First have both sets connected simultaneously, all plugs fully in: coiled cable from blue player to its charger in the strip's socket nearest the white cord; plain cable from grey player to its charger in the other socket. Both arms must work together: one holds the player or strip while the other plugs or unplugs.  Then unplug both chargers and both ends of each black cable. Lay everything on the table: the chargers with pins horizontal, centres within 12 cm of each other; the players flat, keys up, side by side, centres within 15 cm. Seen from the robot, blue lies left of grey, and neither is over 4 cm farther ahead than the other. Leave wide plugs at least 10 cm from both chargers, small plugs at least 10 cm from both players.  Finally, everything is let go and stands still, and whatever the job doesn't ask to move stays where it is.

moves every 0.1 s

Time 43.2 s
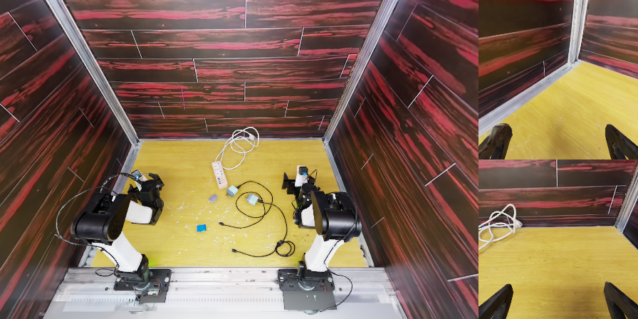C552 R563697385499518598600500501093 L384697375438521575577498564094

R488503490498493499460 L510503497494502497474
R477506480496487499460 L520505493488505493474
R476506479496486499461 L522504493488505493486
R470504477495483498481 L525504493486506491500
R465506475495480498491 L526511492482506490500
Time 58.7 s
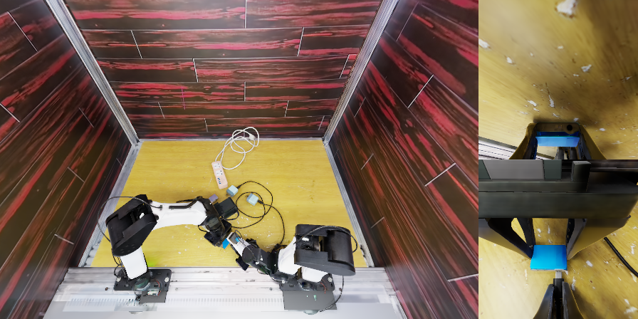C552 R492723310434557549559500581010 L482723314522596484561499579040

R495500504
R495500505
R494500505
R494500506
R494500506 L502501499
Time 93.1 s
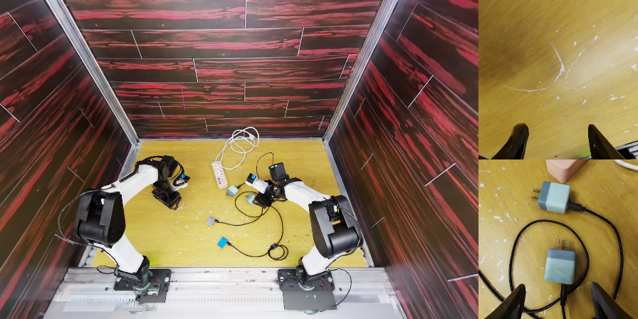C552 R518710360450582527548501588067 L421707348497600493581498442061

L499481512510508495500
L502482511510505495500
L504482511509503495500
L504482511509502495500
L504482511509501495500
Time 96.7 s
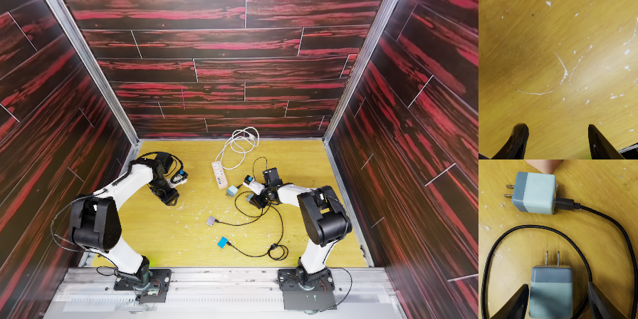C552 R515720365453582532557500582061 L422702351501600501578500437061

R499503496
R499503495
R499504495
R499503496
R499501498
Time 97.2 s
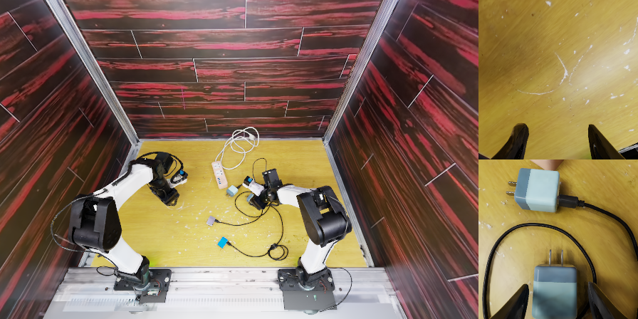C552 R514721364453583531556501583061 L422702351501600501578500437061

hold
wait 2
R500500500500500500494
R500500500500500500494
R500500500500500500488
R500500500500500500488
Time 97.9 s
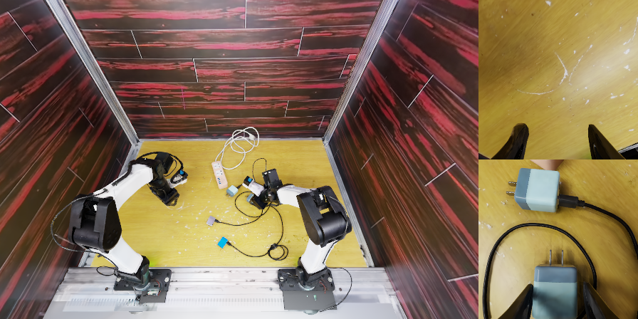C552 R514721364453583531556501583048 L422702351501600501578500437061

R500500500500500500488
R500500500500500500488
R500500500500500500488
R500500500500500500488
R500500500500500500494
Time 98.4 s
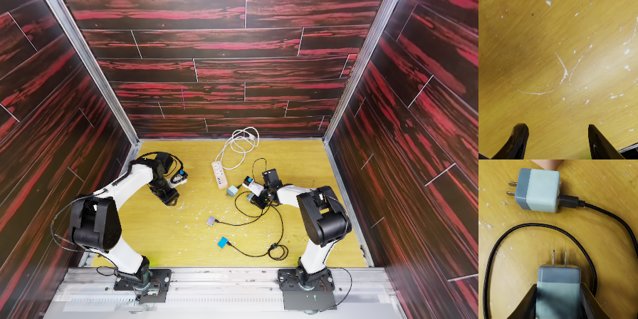C552 R514721363453583531556501583041 L422702351501600501578500437061

R500500500500500500494
R497480500500500500494
R493461499500500500504
R478459498500493500500
R464460501502487501500
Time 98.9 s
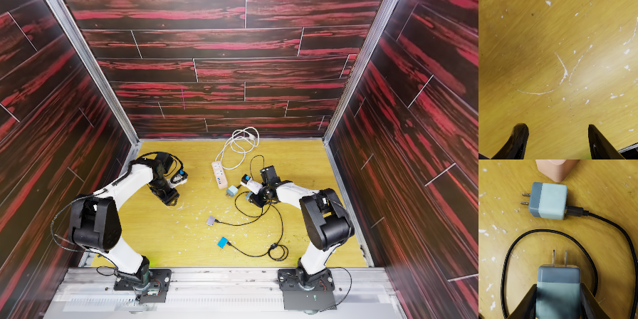C552 R510714363453583529554501584041 L422702351501600501578500437061

R470475500502487501500
R469488495500486500500
R466497493498484500500
R462497495499483500500
R456493497500482502500
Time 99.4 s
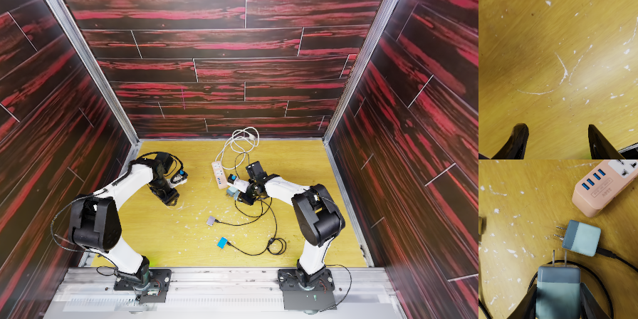C552 R497712361450584520538500592041 L422702351501600501578500437061

R456491498501481502500
R458491498501482503500
R457492496500481503500
R457492494499481502500
R459492495499482502500
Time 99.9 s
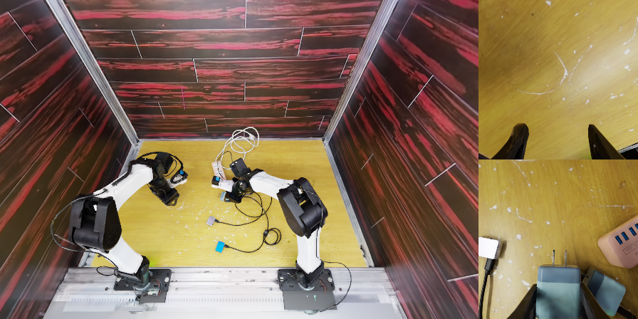C552 R481711361446584510518500598041 L422702351501600501578500437061

R458494494499480502500
R461497493499480502500
R468498493499482502500
R479506492499487501500
R488509493498492501500
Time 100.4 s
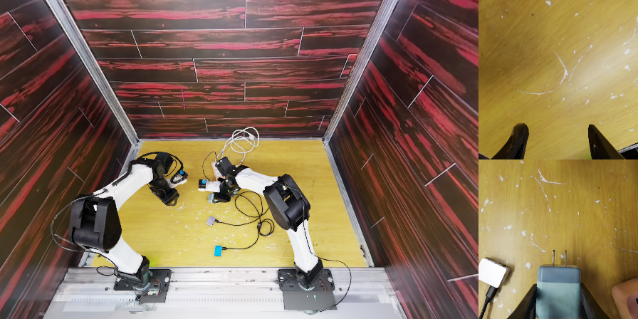C552 R468714359445584499499500600041 L422702351501600501578500437061

R491511496499495502500
R491510499499496503500
R490507500500496503500
R491507499500497503500
R492505498500497503500
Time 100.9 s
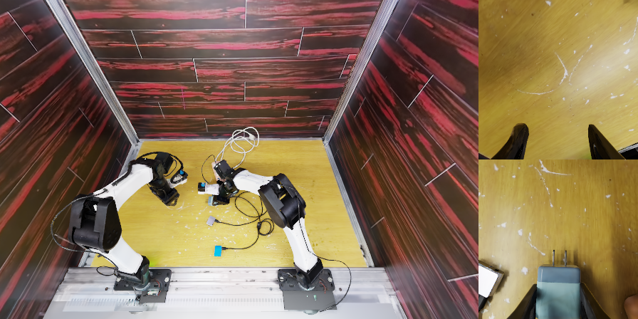C552 R467719359446584498497501600041 L422702351501600501578500437061

R493504498500497503500
R495506498499497503500
R497509497498498502500
R498508496498498502500
R498505496498498502500
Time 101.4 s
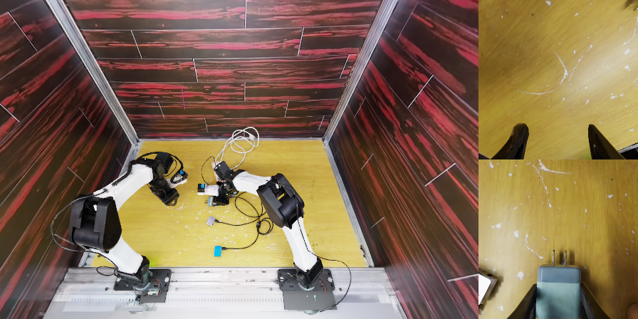C552 R466721359445584499497500600041 L422702351501600501578500437061

R497502497499498502500
R497501497498498502500
R498501496498498502500
R498501496498498501500
R498501497
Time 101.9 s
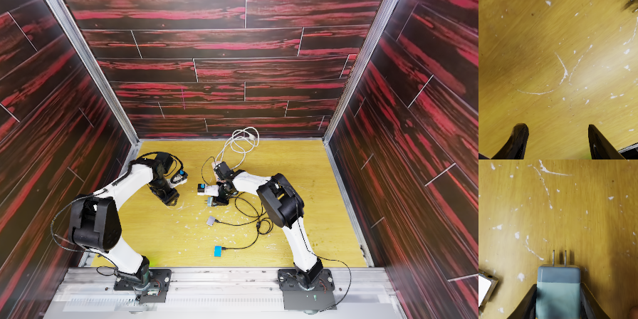C552 R466721359444583498497500600041 L422702351501600501578500437061

R499501498
R499501498
hold
hold
hold
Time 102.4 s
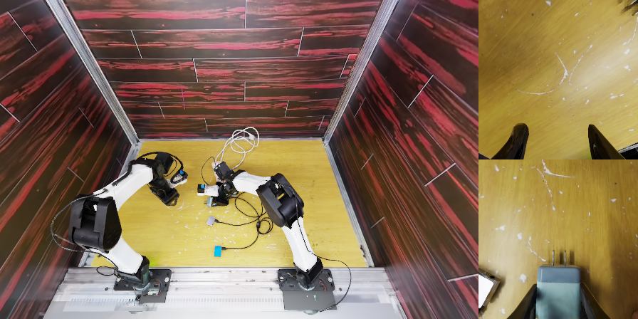C552 R466721359444582497495501600041 L422702351501600501578500437061

R500501500500500500521
R500501500500500500522
R500500500500500500514
R500497501
R500496501
R499496501
R504482501
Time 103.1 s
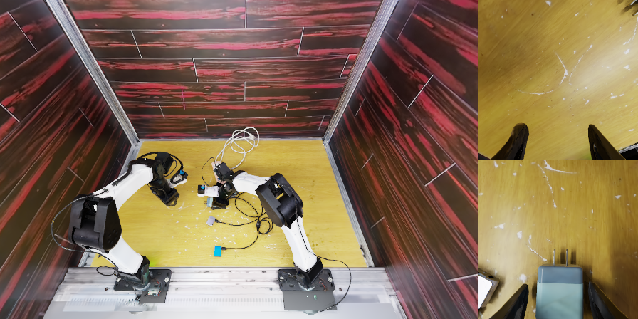C552 R466722358444583496495502600062 L422702351501600501578500437061

R509468501
R512455502
R519449504503507504512
R526451506505513507512
R537465503504520508506
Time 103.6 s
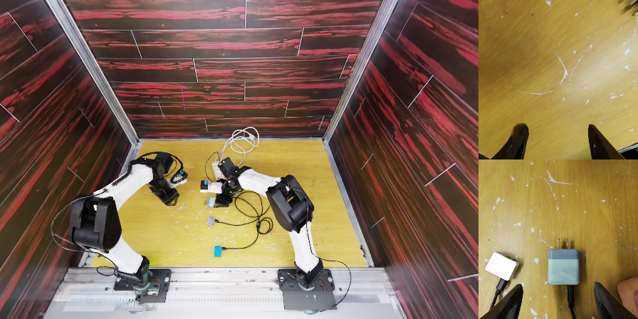C552 R472711357443582499500501600073 L422702351501600501578500437061

R541478502503524508500
R541485505503526509500
R539483510506528510500
R539480513507529511500
R539478515508529511500
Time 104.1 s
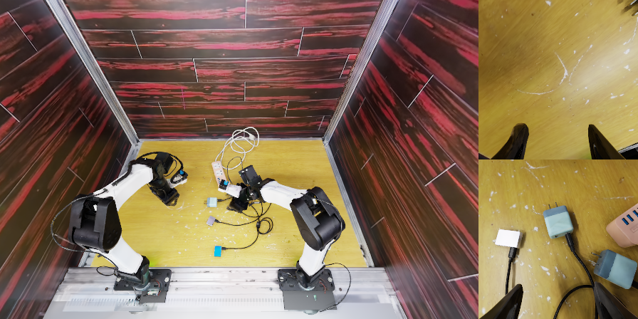C552 R489708353439577516529503596073 L422702351501600501578500437061

R539478515509529511500
R540480515508530510500
R542481513509530509500
R543480513511530509500
R539482513511527507500 L514501505500500500495
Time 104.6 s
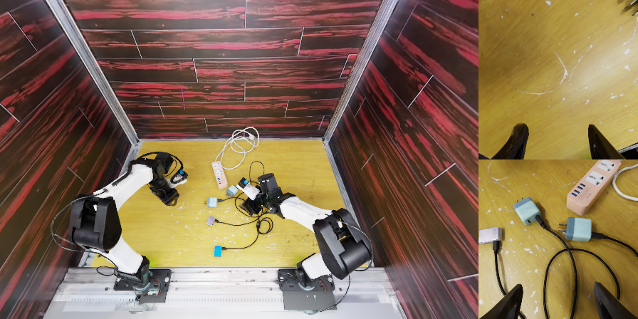C552 R505705353441570540557502582073 L422702351501600501578500437060

R534483513510524506500 L528503510500500500495
R531484514510522505500 L539503515
R525487512508518504500 L532502513
R526488510508518504500 L531501514502498499500
R528487509509518504500 L533500516502497499500
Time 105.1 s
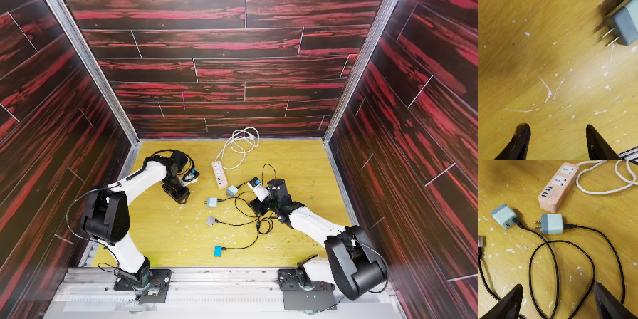C552 R514702354447565555572500569073 L434704355501600500577499436057

R532487508509520504500 L541501519502498499500
R526487509508517504500 L534501515
R526487509508517504500 L533502513
R529488508508518504500 L534502514501497500500
R534488506509520504500 L541502516
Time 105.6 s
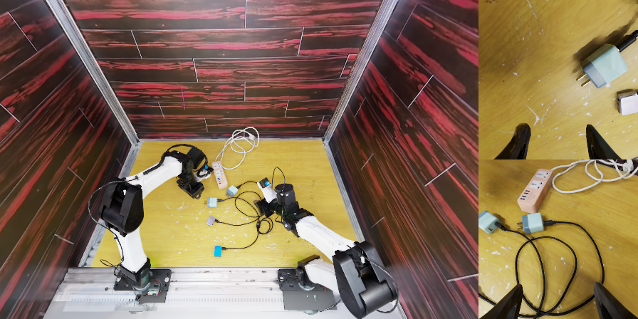C552 R523701354455561565583500556073 L448705361502600501577500436057

R528488507508517503500 L533503511
R527488508508517503500 L532503510
R529488507508518504500 L532503511
R534489506509521504500 L539503515
R529489505508518504500 L532504509
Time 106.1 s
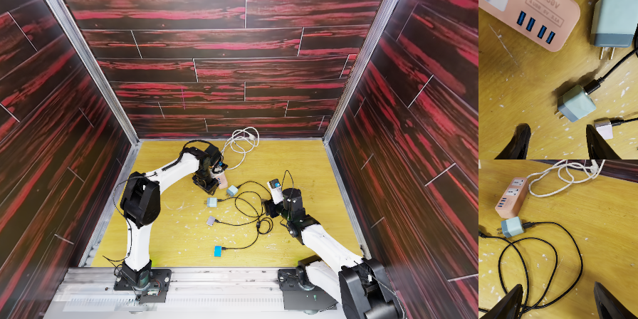C552 R531699354465557575591500542073 L463706367502600502577500436057

R520489507507513503500 L531505507
R513491507506509502500 L531506508
R510492506506507501500 L537507512
R509492506506506501500 L530508508
R509493505505506501500 L525508504
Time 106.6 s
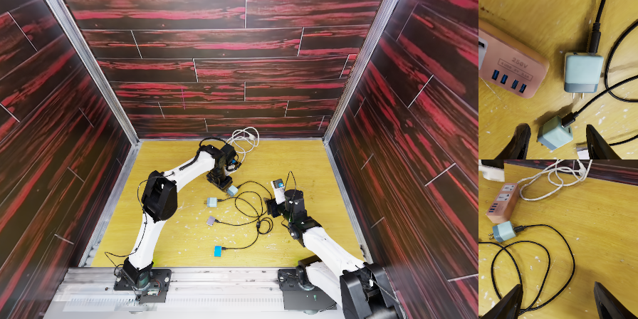C552 R534698355469554578593500537073 L477708371503600503577499436057

R507493504505505501500 L519507503498498502500
R505493503504503501500 L519506505
R503496502 L517507503
R501499501 L513507501
L511506500
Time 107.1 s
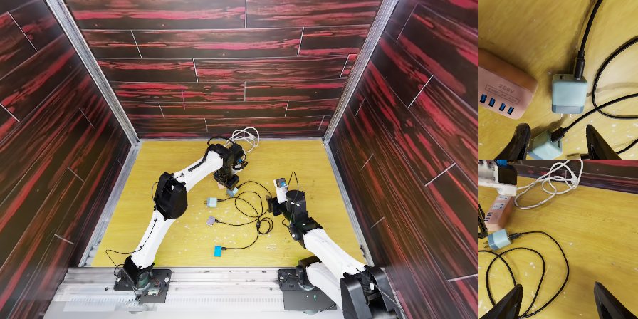C552 R536696356472550582594500533073 L484710374503600502578499438057

R499502499 L509505500
R499502499 L509505500
R499502499 L509506500
R499502499 L509507500
R499502499 L507506498
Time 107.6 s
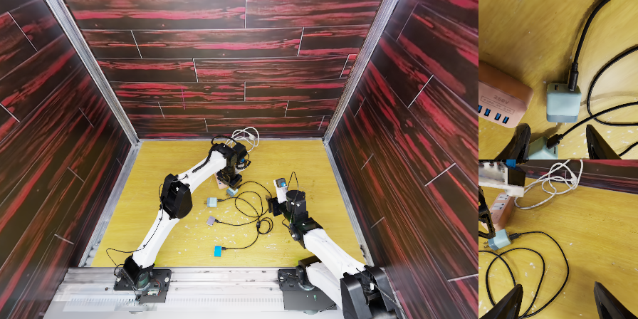C552 R536696356472550582594500533073 L487711375502600502578499438057

L505505498
L503504497
L502504498
L502504498
L502504498
L502504499
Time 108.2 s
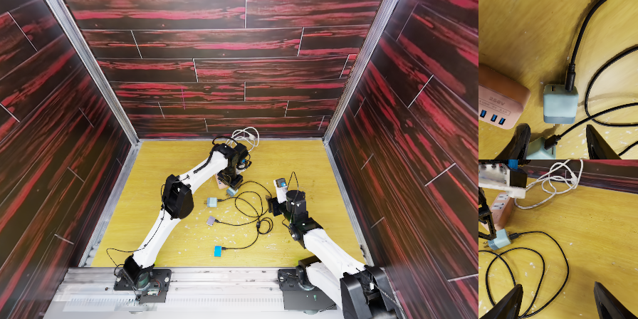C552 R536696356472551582594500533073 L488711375502600501578499438057

L501504499
L500502500
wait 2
L503507503500502500500
L507512505500504500500
L509516507500505500500
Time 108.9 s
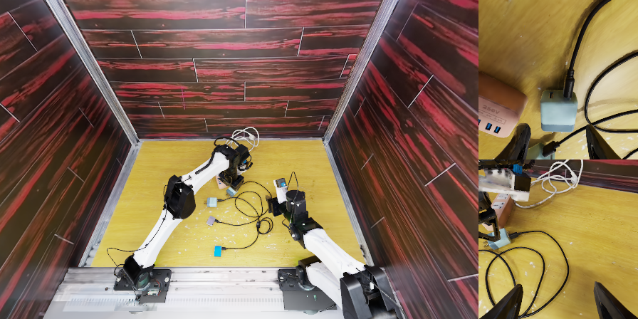C552 R536696356472551581594500533073 L489714376501600501578500437057

L507514504500505500500
L504511501500505500500
L502507501500504500500
L502508501501503499500
L501511501
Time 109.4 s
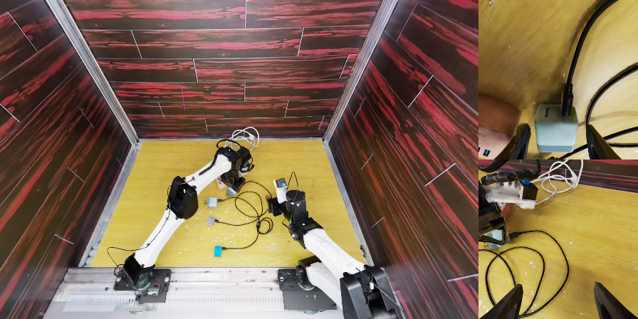C552 R536697356472551581594500533073 L490719376500600500577500436057

L501512501
L504504504502503498500
L505498506503503497500
L504497504503503498500
L503497503502502498500
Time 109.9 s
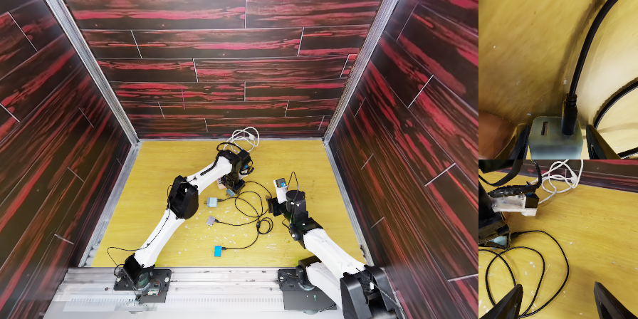C552 R536697356472551581594500533073 L490723376500600500576500436057

L502497502502502499500
L502496502501502499500
L502496502
L502496501
L502496501
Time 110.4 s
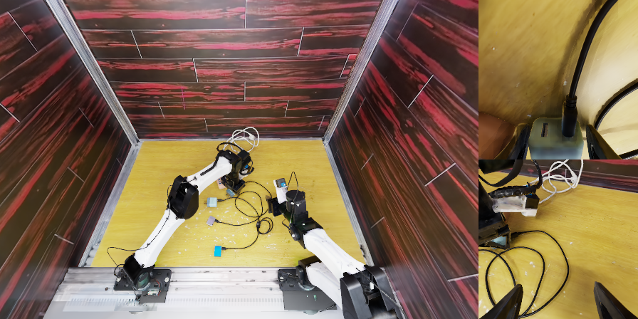C552 R536697356472551581594500533073 L490723376500600500576500435057

L502496501
L502496501
L502496501
L502497501
L501498500
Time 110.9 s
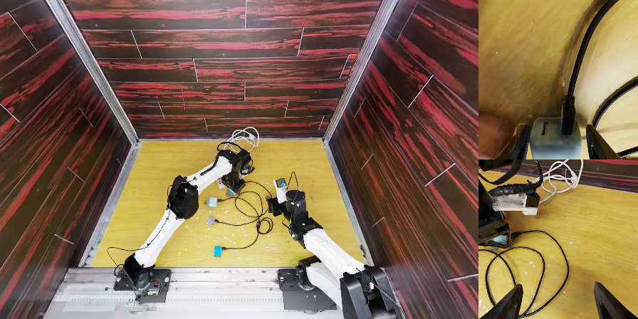C552 R536697356472551581594500533073 L490722377501600501575500434057

hold
hold
hold
L500500499500500500460
L500500499500500500460
L500500500500500500461
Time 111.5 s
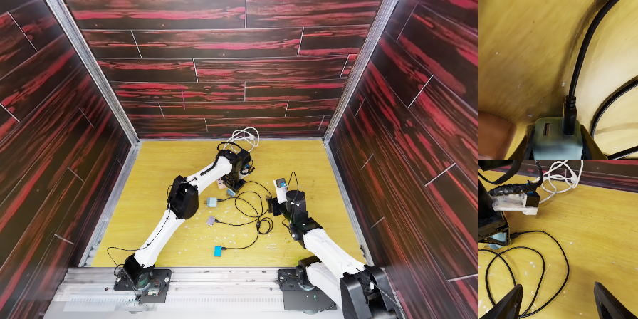C552 R536697356472551581594500533073 L490722377501600501575500434041

L500500500500500500461
L499500500500500500460
L500485500504500496490
L500470500508500492490
L501469501508500493490
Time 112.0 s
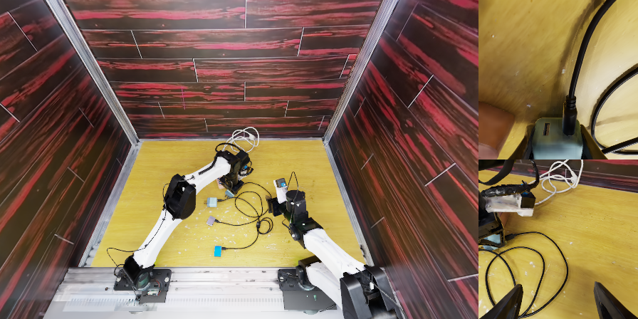C552 R536697356472551581594500533073 L488720374501600501575500434041

L503460511513501488490
L503459516516502484490
L494467515517505482490
L493469519520507478490
L491471528522508475490
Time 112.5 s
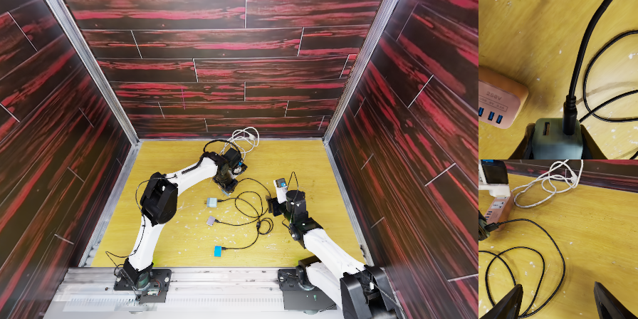C552 R536697356472551581594500533073 L484711372516598514572498430041

L491472533523508474490
L494471534524510473490
L496470532525511473490
L497468530526512473490
L497465530526512473490
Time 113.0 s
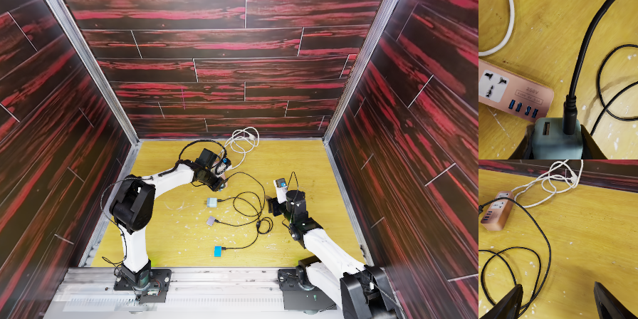C552 R536697356472551581594500533073 L476708377542586529565494424041

L496464530527512472490
L495464529527512472490
L493465527527512472490
L493465526526513472490
R487500506 L494465524525512474490
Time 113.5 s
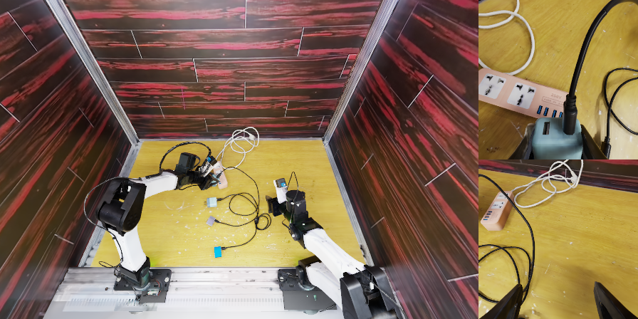C552 R536697356472551581594500533073 L468705383566564539556492418041

R473499512 L496465521523512476490
R461496518 L496470517520511477490
R471484521504503502500 L499478513516510483490
R472474526508505503500 L496487511513509484490
R470475528508506504500 L493492510512508484490
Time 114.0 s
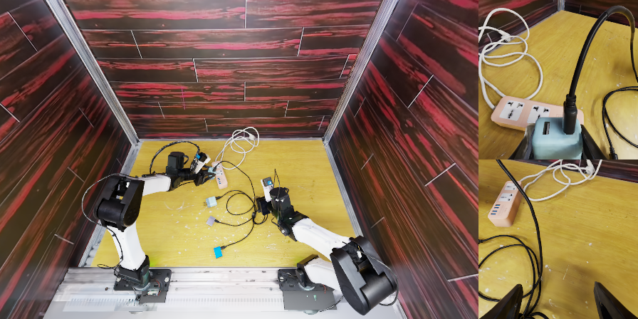C552 R523701359471556577593499536073 L466699388581542541547495412041

R461481528506504503500 L489494510511508482490
R471483522506504503500 L490494508509507485490
R471482523506505503500 L490491508510507485490
R468482524506505504500 L490489507512508484490
R459483526505504503500 L487491507512508482490
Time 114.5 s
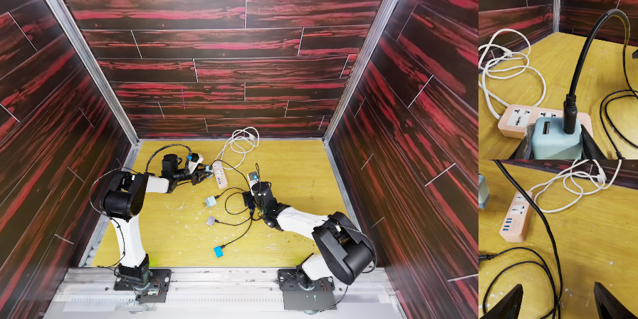C552 R509700365472556578593498536073 L462699391589524539541495409041

R469484521505504503500 L488494505509507486490
R470484521505504503500 L487492504510507486490
R469486521504504503500 L488489504511507485490
R460487524504503503500 L485490505513508483490
R469488518503503503500 L486491505511506487490
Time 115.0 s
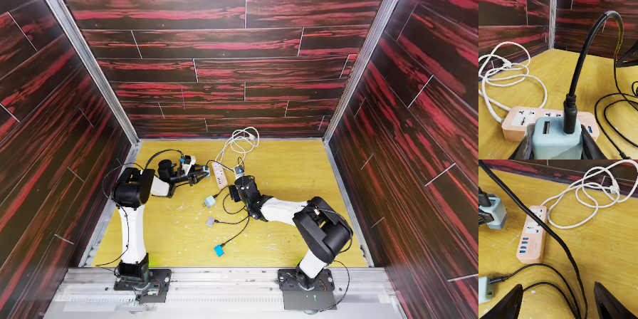C552 R495698372471554579593498535073 L458703393594507534535492407041

R470494517503503502500 L490485503510504491490
R470500518502503501500 L495480501510503495490
R465504520501503501500 L497483502509502497490
R471508517501503501500 L496490503507501498490
R479509513502503502500 L495494503505500499490
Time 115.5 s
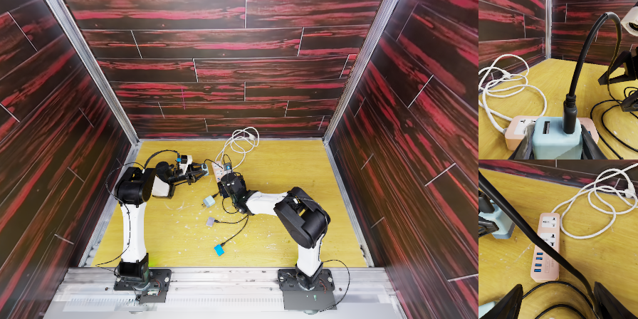C552 R484702378472554580594498534073 L457698393595499531531496405041

R485509510502502502500 L495497503504500499490
R486506510503502502500 L496501502
R486501510503502503500 L498502501
R486498510504501504500
R487497508503501504500
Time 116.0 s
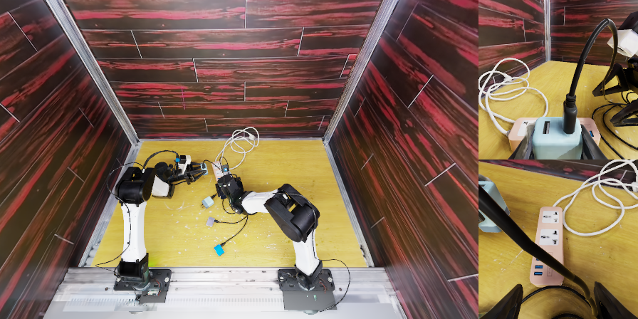C552 R482708380473555580594497534073 L456698394595497530530498405041

R487498508503501503500
R487499508503501503500
R487499507503501503500
R489498506503501503500
R490495505503501503500
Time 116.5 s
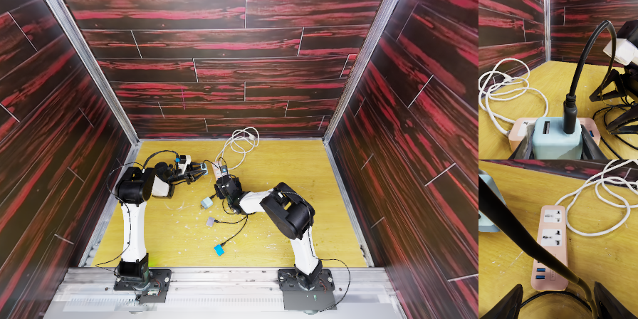C552 R480710381473554580594497533073 L456698394595497530530499405041

R491493505503501503500
R491493505502501503500
R492493504502501502500
R492494504502501502500
R494496502
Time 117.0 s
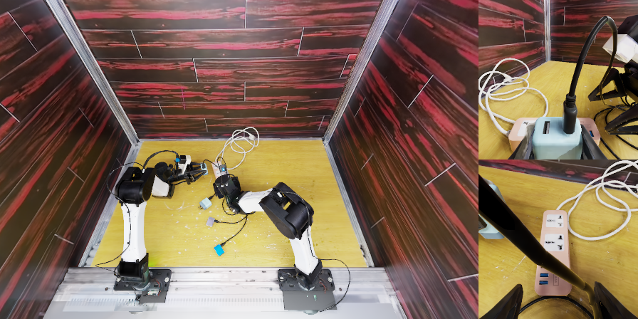C552 R479709382473552581594498533073 L456698394595497530530499405041

R497498501
R498498501
R499498501
R499499501
hold
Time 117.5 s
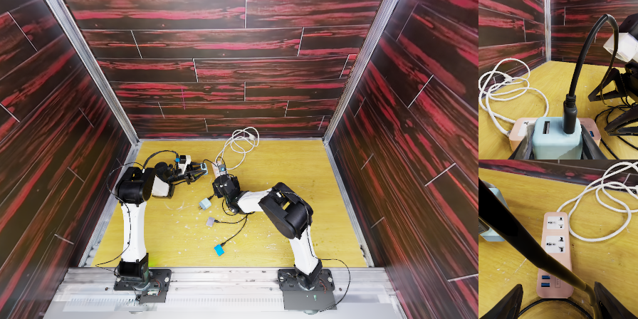C552 R478709382473552581595498532073 L456698394595497531531498405041

hold
R501498492
R502497484
R505496477 L510500503
R509494472 L520500506
R511489473 L528499508
R511486475 L535500509
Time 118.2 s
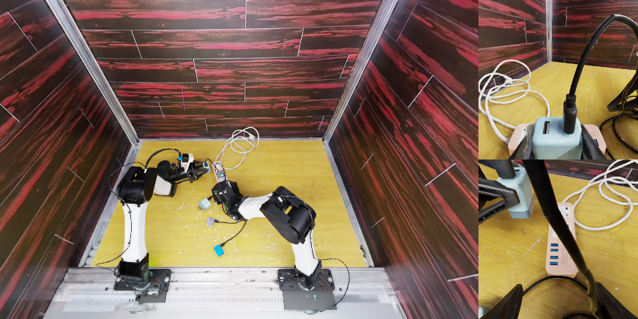C552 R478709374472552581594498534073 L460697396595497531531499405041

R509489482 L526503506
R509493489 L522506506
R508496495 L518508506
R509497496 L517507506
R508497496 L519506504
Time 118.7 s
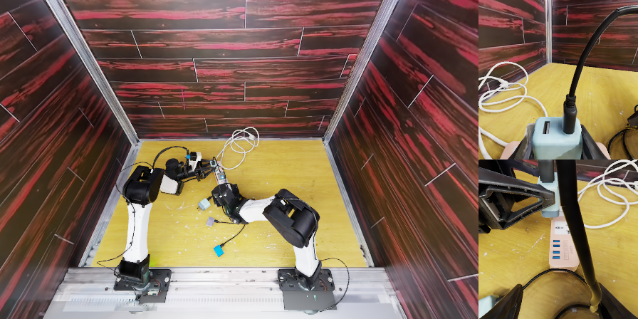C552 R479707371472552581594498533073 L468697398595497532532498405041

R508497496 L518505503
R507496497 L515505503
R504497498 L514505503
R503500499 L511505502
R502502500 L512505501
